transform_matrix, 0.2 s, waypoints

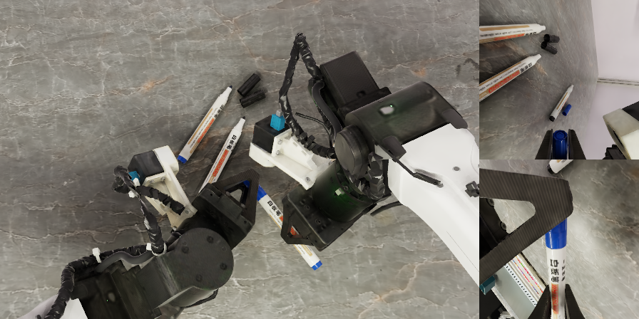R 234 -61 85, -36 38 -85, 59 -61 -52, 13. L 284 2 83, 77 -41 -49, 35 -36 86, 14. Camera 163 -5 751, 22 2 -98, 11 -99 0
right matrix: 0.717 0.594 -0.364 0.234 0.697 -0.610 0.378 -0.061 0.003 -0.525 -0.851 0.085; gripper: 0.013
left matrix: 0.531 0.353 0.770 0.284 0.837 -0.362 -0.411 0.002 0.134 0.863 -0.488 0.083; gripper: 0.014

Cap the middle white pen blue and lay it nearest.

right matrix: 0.718 0.585 -0.378 0.231 0.696 -0.619 0.364 -0.063 -0.021 -0.524 -0.851 0.084; gripper: 0.000
left matrix: 0.505 0.358 0.786 0.289 0.850 -0.367 -0.379 0.007 0.153 0.859 -0.489 0.084; gripper: 0.033
